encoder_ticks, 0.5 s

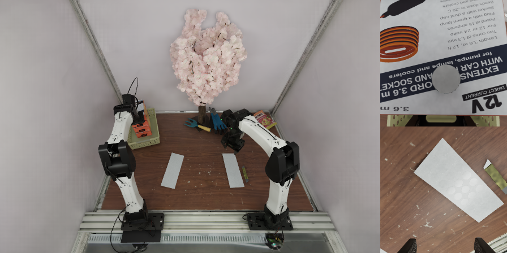R joints 26 112 105 -86 -1 68, 321 -148 151, -7 -2 -100, -67 -74 6, 59. L joints 8 115 108 -51 -3 -5, 506 397 193, 52 14 -84, 26 -96 0, 39. Camera -120 59 887, 64 2 -77, 0 -100 -2
2340,3325,3241,1070,2041,2819,59,2143,3352,3281,1470,2009,1989,39

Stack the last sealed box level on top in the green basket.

2340,3325,3241,1070,2041,2819,60,2143,3352,3281,1470,2009,1989,60
